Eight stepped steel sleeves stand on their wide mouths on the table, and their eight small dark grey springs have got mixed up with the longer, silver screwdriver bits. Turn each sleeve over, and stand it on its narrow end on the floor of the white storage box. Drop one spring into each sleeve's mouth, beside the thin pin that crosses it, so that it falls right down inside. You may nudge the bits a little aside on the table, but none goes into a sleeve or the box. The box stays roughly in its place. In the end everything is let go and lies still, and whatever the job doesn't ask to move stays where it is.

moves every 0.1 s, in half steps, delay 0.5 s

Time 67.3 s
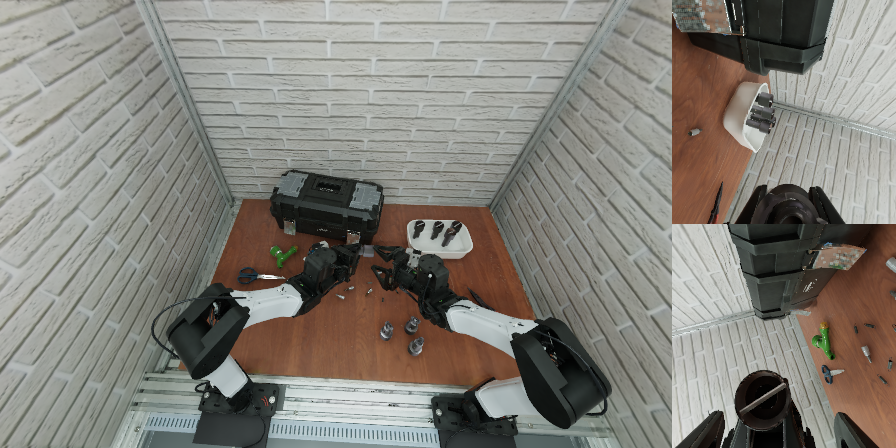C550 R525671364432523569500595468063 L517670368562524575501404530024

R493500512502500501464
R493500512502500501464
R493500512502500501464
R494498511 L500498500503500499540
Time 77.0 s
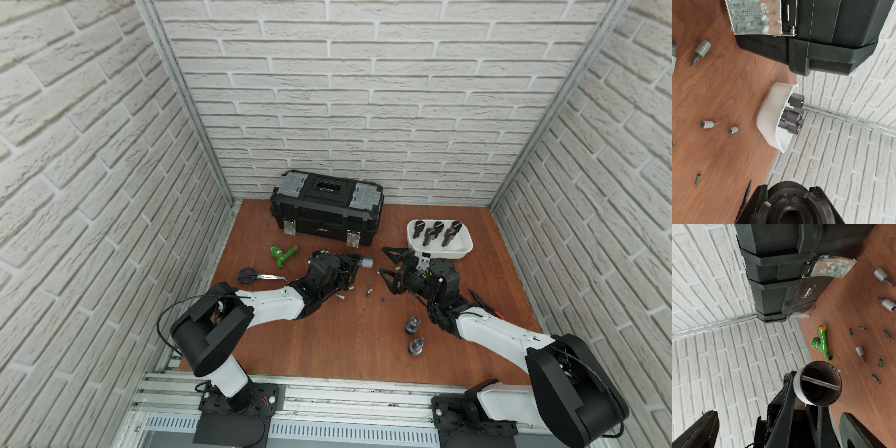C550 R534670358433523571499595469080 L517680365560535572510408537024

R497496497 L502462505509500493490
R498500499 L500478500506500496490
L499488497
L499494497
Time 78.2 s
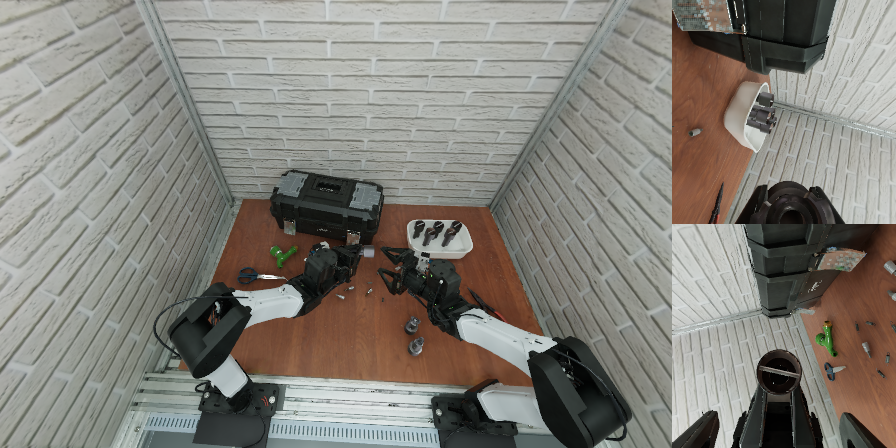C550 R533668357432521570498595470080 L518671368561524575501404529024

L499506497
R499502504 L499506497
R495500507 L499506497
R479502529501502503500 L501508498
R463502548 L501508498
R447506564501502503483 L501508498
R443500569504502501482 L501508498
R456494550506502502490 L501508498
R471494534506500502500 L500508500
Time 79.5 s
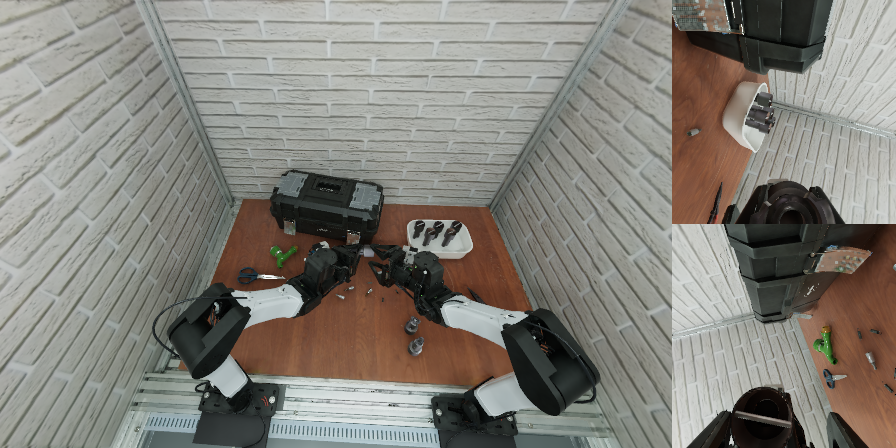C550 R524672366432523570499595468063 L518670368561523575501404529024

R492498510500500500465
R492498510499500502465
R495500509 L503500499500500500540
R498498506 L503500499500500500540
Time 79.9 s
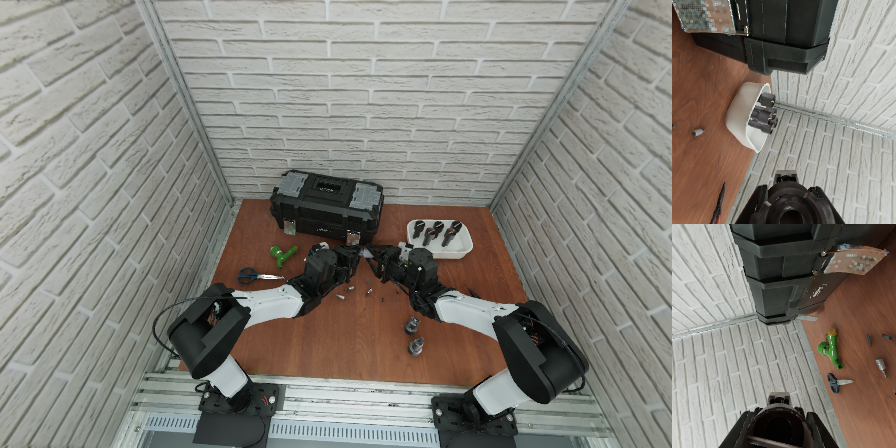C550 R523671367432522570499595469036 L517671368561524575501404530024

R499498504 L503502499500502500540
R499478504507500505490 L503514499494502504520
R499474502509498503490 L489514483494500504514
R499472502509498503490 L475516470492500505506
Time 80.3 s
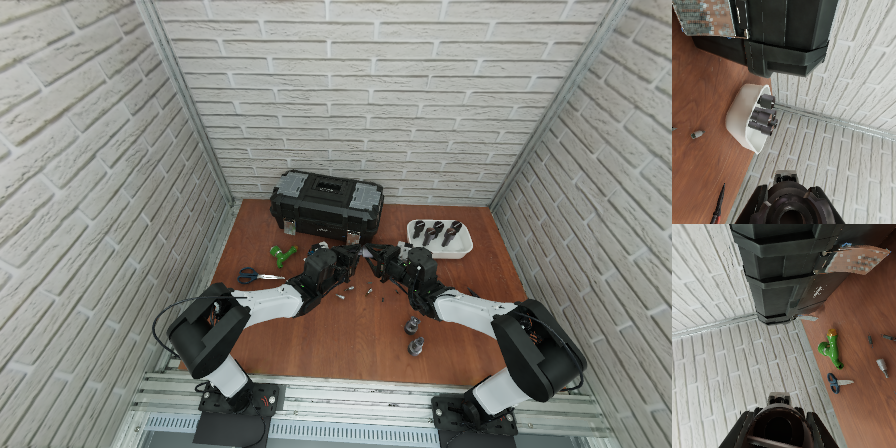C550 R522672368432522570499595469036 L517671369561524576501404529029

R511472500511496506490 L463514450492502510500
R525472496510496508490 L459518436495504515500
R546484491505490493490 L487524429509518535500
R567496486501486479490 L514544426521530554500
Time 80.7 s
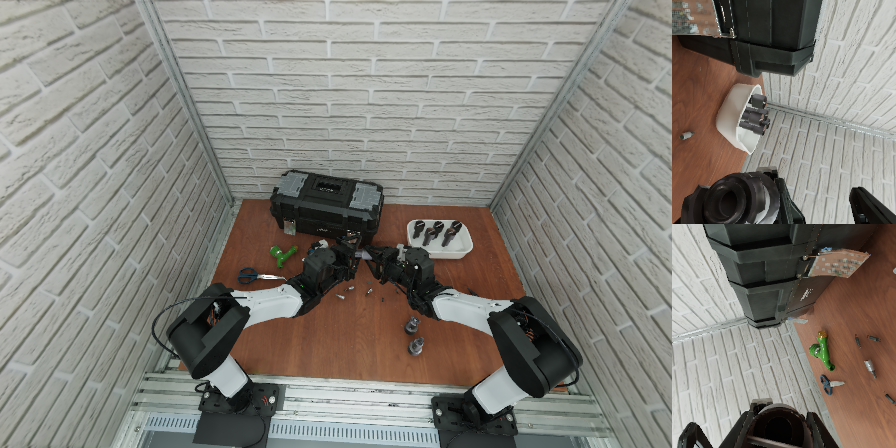C550 R523675368433526570500594465036 L517668369561520577499404526079

R599500485501476449490 L537564422527540573483
R617506487503466427490 L545578416532546584483
R638498507508464412490 L549576411535550587490
R649496517513464405490 L549568411537552586500
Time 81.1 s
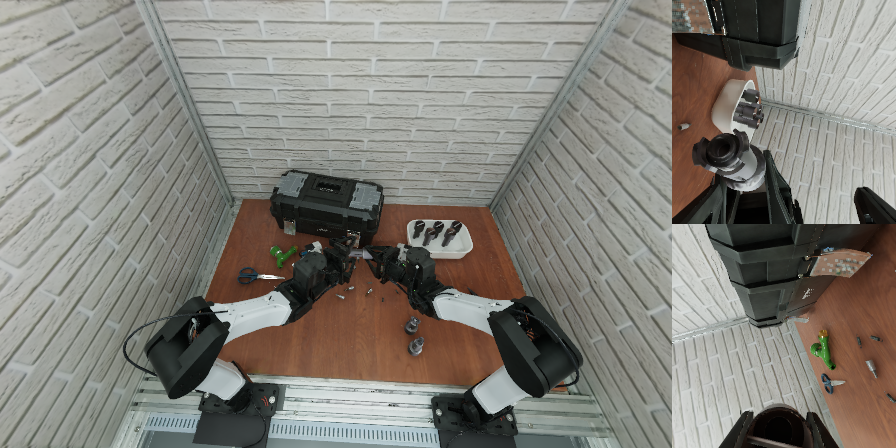C550 R527674369433526569501594465036 L513661360564516575502402519079

R653504517512464400490 L548556415540552584500
R653518517506464400490 L549544418543552581500
R656534522500466398490 L551532416548556575500
R661540526499470397490 L551530416552558570500
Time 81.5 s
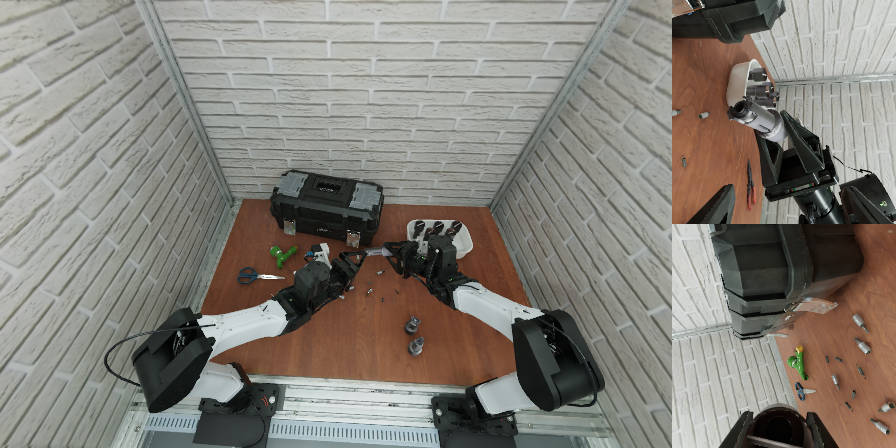C550 R544672373439542567527591468036 L520664350571523567531405499063

R666532530499472397490 L553538417555562565500
R668520535501472396490 L554548420559564561500
R666510541502474399490 L561580420560564558500
R665506544505478402490 L563608420563564557500
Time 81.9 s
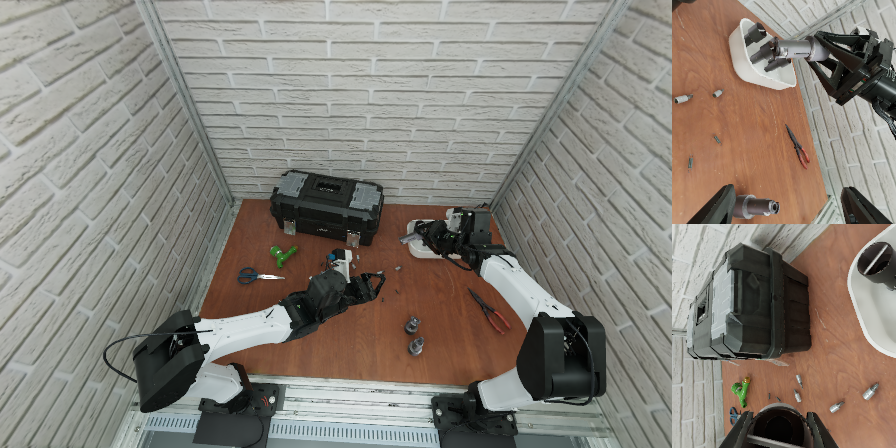C550 R574666384461562568573566483036 L531665335579533552556427462063

R624526538507484426490 L561640418562564558500
R590544534509490450490 L559652419563564557500
R544576524508492473490 L547640430548554549500
R519606518506496489490 L534622440536544543500
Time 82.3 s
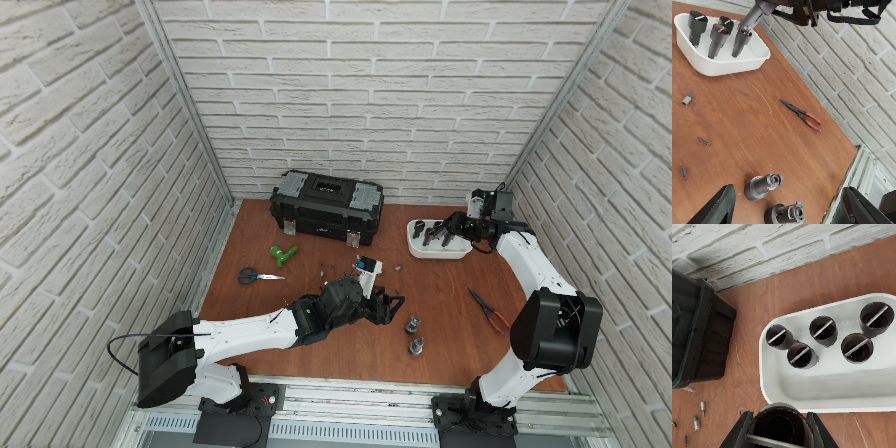C550 R597667393485571569595529491036 L539664324584536541554453430063

R506624506 L517580464518526528500
R504624501498496499490 L512546479505514517500
R503596499498496499490 L503532491498506510500
R503570497499496497490 L503532492497504509500
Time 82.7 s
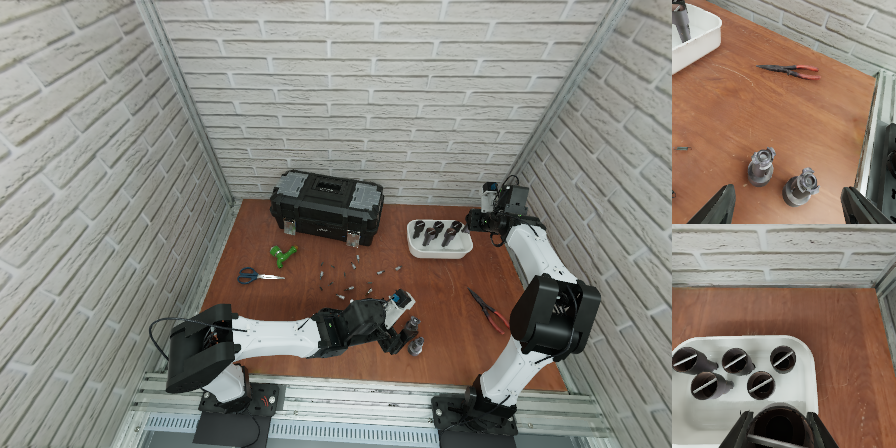C550 R614670399504569573600500495036 L549683311583548527536490407063

R503550499 L499538491496504511500
R503544499 L497540490495504513500
R501548492498498499490 L497540490493502512500
R499554485493498502490 L497540490493502512500
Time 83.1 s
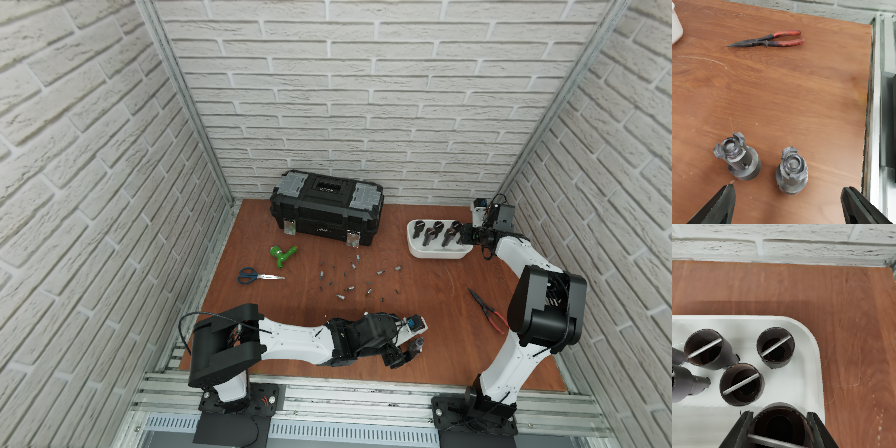C550 R614691398503572570600500495036 L552688308582552523527500404063

R500544483493498502490 L495538490493502512500
R498534487493498502490 L495528492495502509500
R500524487 L496516494496500505500
R500522489 L496506499
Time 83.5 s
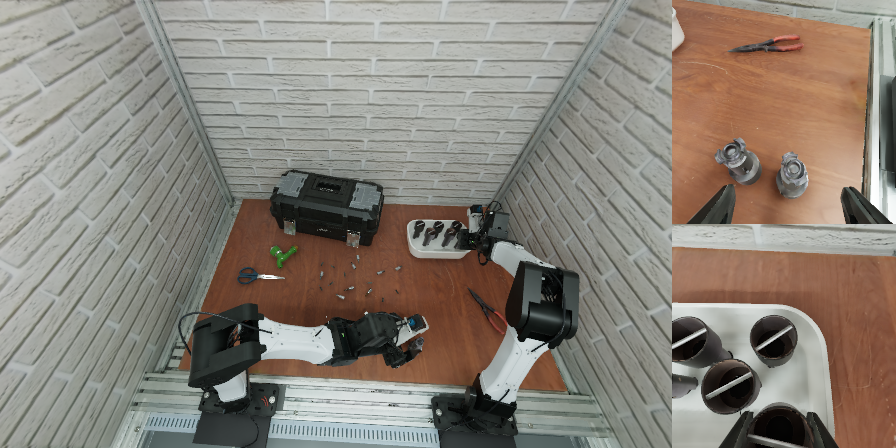C550 R614695399503570571600499496036 L552688308582552523527501404063

R500522489 L498504499
R500522489
R500522489
R500518489
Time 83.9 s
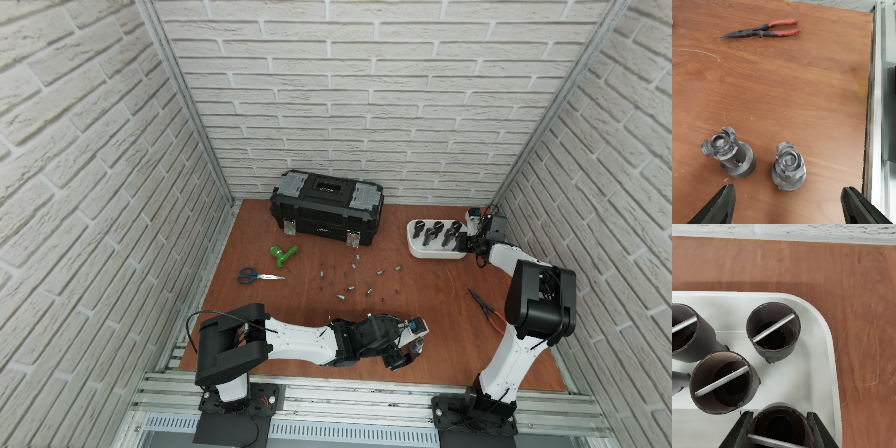C550 R614698398503571570600500496036 L552692307580556521525500403063

R501512492
R499506496
R499506496
R499506496
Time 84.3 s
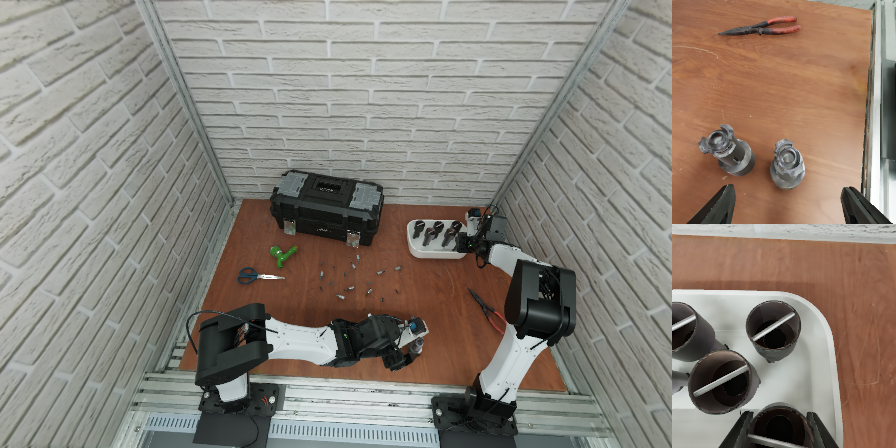C550 R614699398503572570600500496036 L552693306580556521525500403063

R499506496
R499506496
R499506496
R499506496
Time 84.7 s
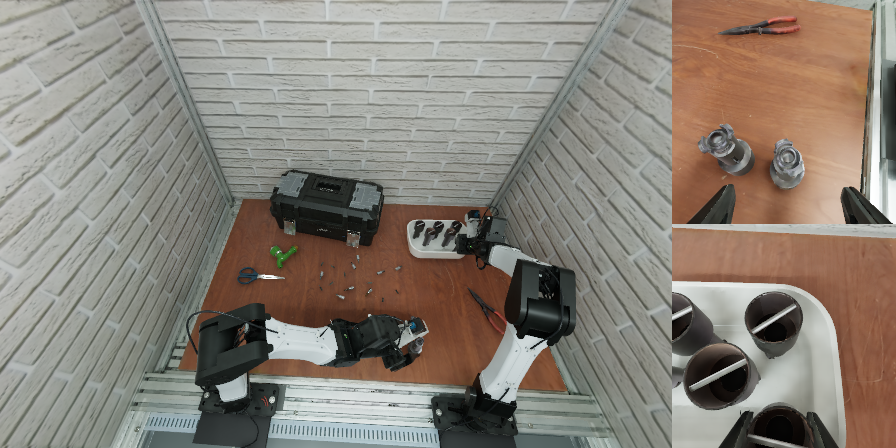C550 R614700398502572570600500497036 L552693306580556521526499403063

R499506496
R499506496
R499506496
R499506496498500499515 L504500501
R499506496498500499515 L506502502
R499506496498500499514 L527512508502500494500
R499506496 L547520512503500491500
R498498493496500501500 L563532519504500489500
R498492489493500502500 L570534519504502489500
R497474486493500502500 L556520516504502489485
R498456489493500502500 L542508513503500491485
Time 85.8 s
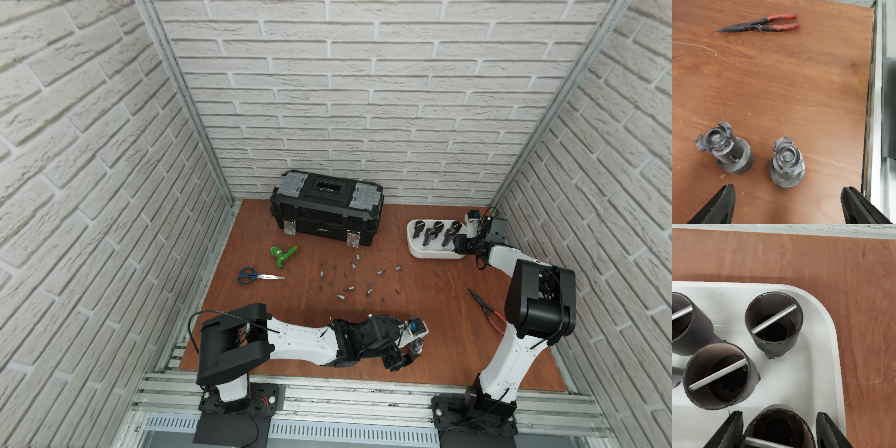C550 R614700398502571570600500497050 L552695306579557521526499403063

R496424488493500502500 L524492509503500492460
R495396485493502502500 L519484507503500492460
R478360479495504513530 L513482505503500492466
R462342469494508523530 L511484504502500494477
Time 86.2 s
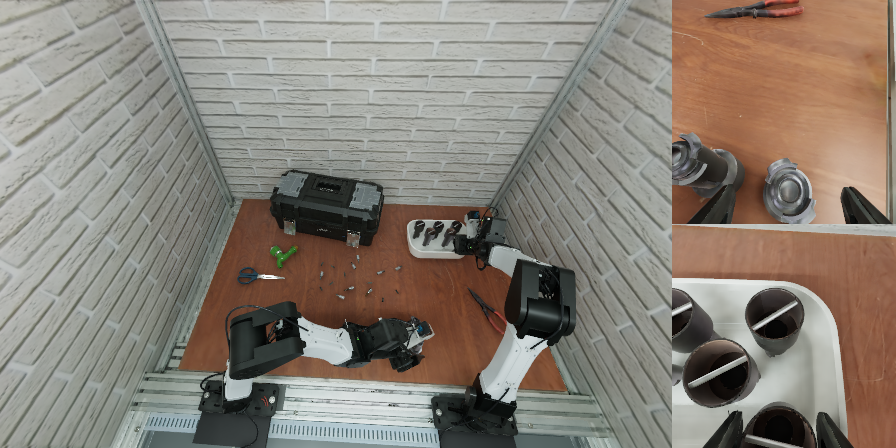C550 R613701396502573568600500497050 L560705308579558521526499403057

R441356468497510537517 L513484505503500492477
R424380468501510545500 L513484505503500492477
R412428462499510551500 L509482503502500494490
R405456464496508552500 L507482505501500498490
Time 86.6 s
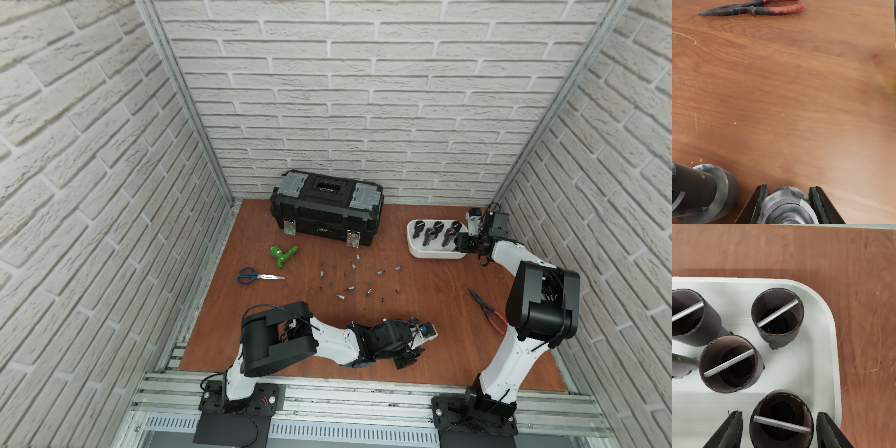C550 R613692396501575566600501497063 L561707309579557521526499403024

R403470461496508552500 L497456501499500504490
R406478455494508553500 L489430500497500508490
R406478454494508553500 L485384499498500510490
R408472461498508552500 L486340497500502506490
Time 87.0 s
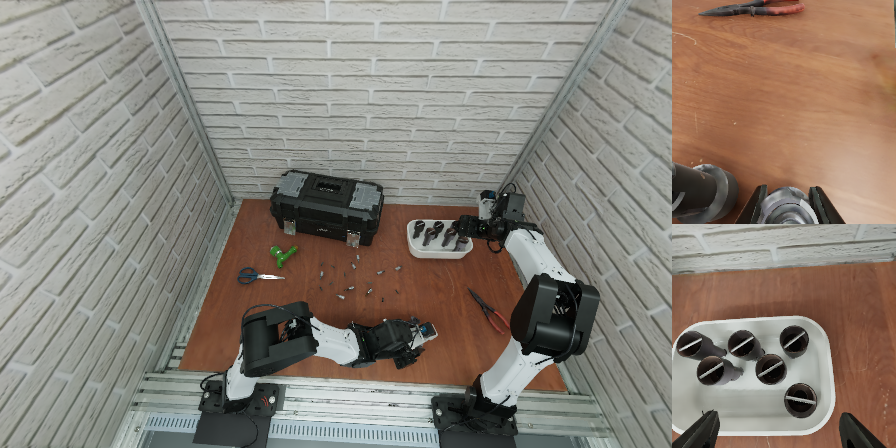C550 R607673393493573568598517492079 L561707309579557521526499403024

R409468463500510553500 L500298513495492483490
R410464466501510551500 L508280526488480462490
R412462468503510552500 L483316558465456443490
R411460470503508552500 L464358583444438431490
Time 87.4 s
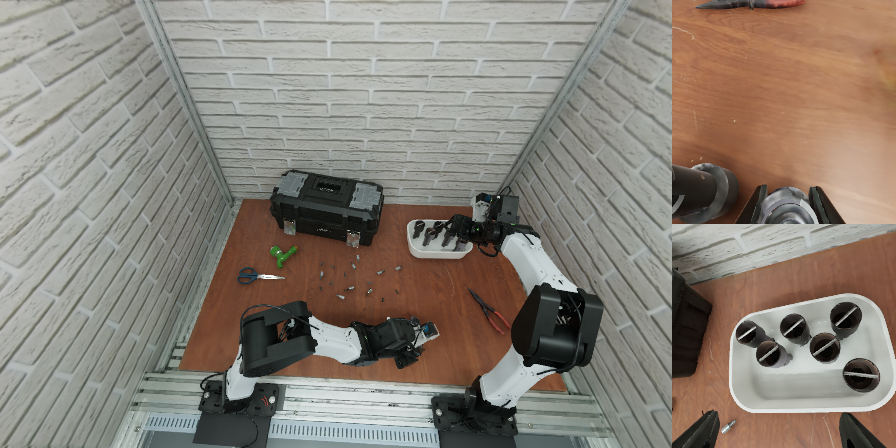C550 R595673388479572566592538488079 L560706308574564519526499403024

R412462468503508552500 L435406610432422429490
R413460471503508552500 L421432620426416429490
R415460471503510552500 L418434617426416427490
R417458472503510552500 L423422615430416422490
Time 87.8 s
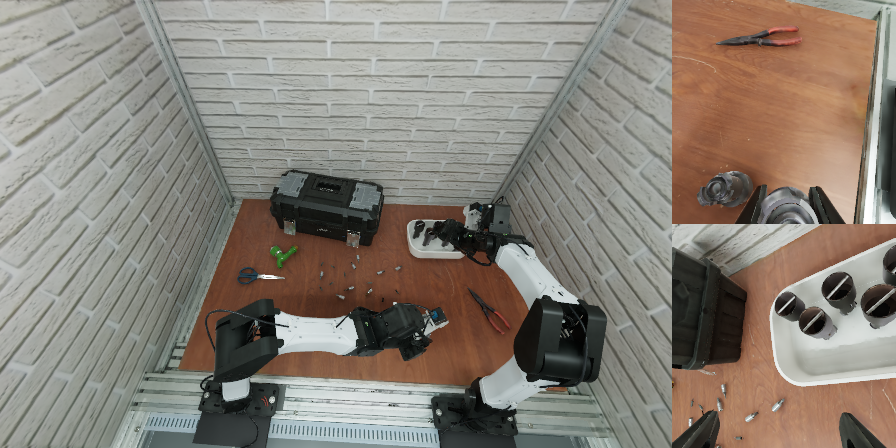C550 R583672382466568565580557482079 L561681309579558521531492405024

R417456472504510553500 L426402616437422409490
R418454473504510553500 L426392616442426401490
R418454473504510553500 L424398617446428396490
R420452473506510555500 L421404614449432394490
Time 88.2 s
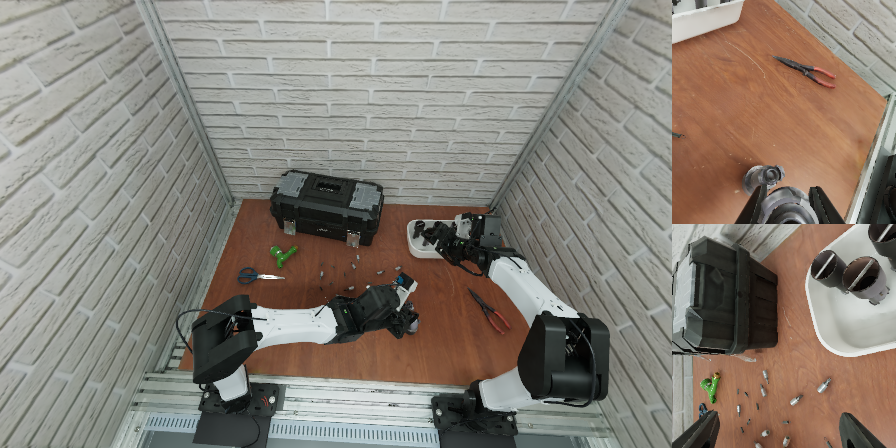C550 R570672376454560566564573478079 L549681326578552535560453435024

R422450474506512555500 L417412613451432395490
R426448475506512555500 L414418614450430397490
R428446476506514553500 L425428596461442414490
R432444478506516553500 L437440580474452431490
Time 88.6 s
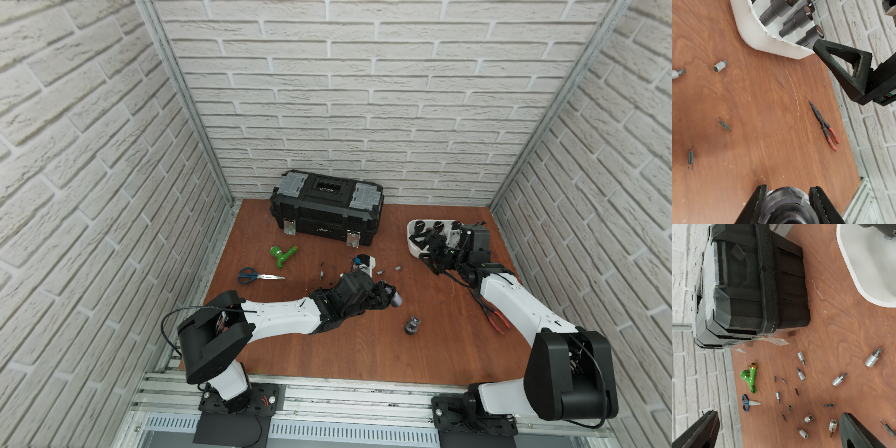C550 R558672370445550567545585474079 L536680344574543552558420484024

R436448477507516551500 L462454548490472456490
R439450480507516551500 L480462527501486475490
R456466482504510536500 L488462515507494486490
R467482484501504520500 L491460512511496487490
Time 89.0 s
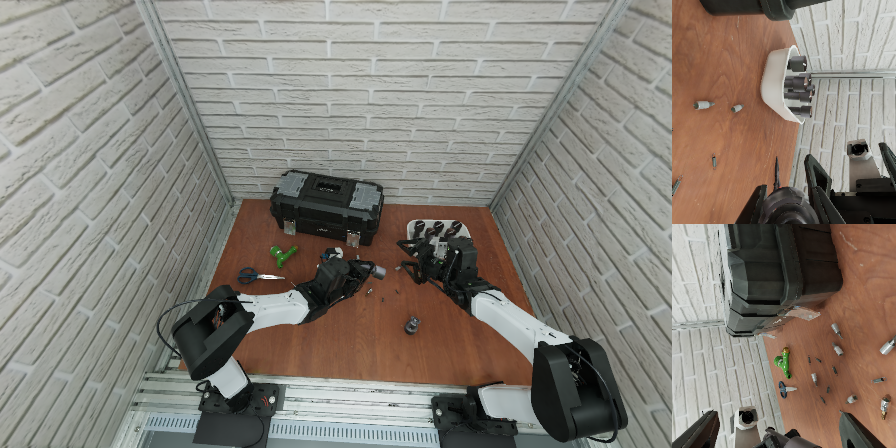C550 R546671364436537567523593470079 L523677361566533568521406525024

R485486495500502511500 L491458512511496487490
R492490497502502505500 L491458512511496487490
R496490501 L491458512511496487490
R496492501 L491458512512496490490
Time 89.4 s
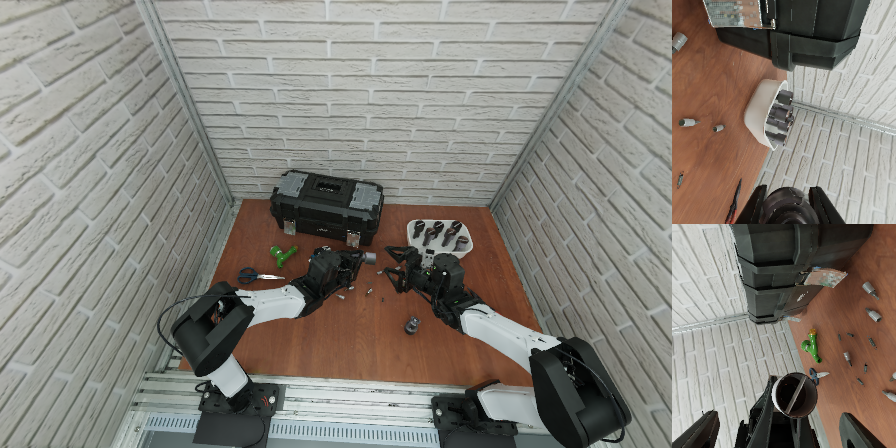C550 R534670358432524569502595469079 L519676366562531572507406534024

R496492501 L492460510510496489490
R496492499 L494466504510498491490
R496494499 L497472501506498494490
R496496499 L496480499506500496490
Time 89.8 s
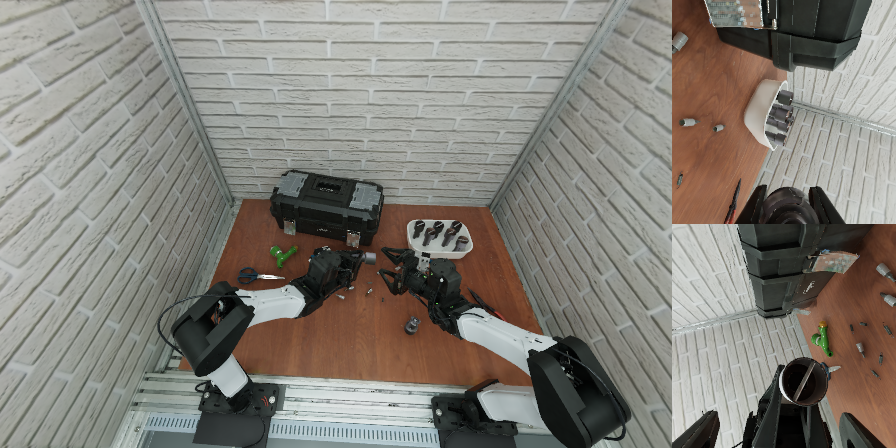C550 R533669358432523570500595469079 L519676367561531573506406534024

L496484499
L499486497
L498490499
L501496498
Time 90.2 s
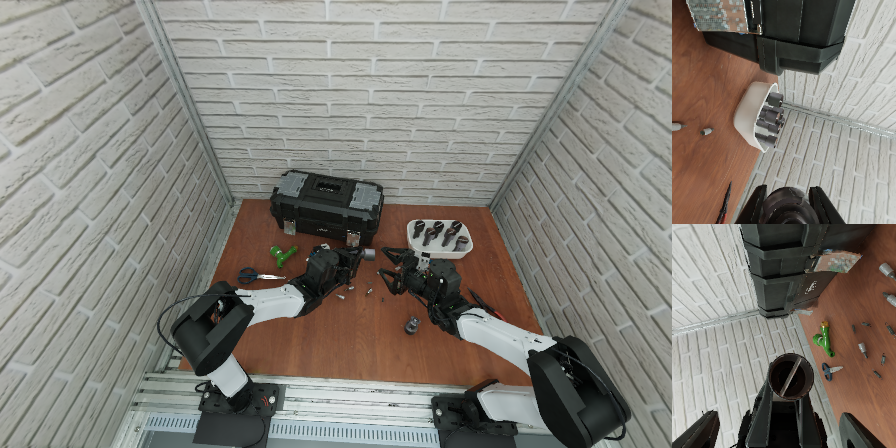C550 R533669357432522570499595469079 L518673368561526574503405531024

hold
hold
hold
R499498504
